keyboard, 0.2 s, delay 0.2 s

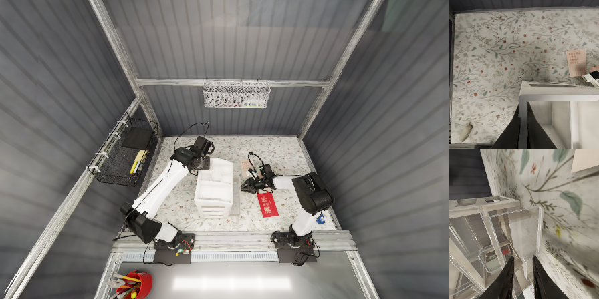R 106 851 376, -87 50 -3, 50 87 -5, 25. L -123 646 422, 0 87 49, 100 2 -3, 9. Camera 894, 0 78 63, 100 0 0

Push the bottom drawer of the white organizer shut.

R> a8 L> x9
